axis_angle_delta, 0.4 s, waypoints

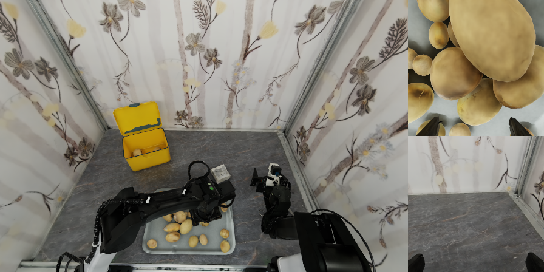R 366 -327 131, 98 -10 -15, -10 -100 1, 95. L 191 -56 51, -3 2 -100, 30 -95 -3, 66. Camera -44 -50 803, 68 0 -73, 1 -100 1

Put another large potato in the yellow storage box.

right position: 0.0 0.0 0.0; gripper: 9.5
left position: 0.4 -0.2 -2.9; rotation: -0.62 -0.78 0.03 1.0; gripper: 6.7
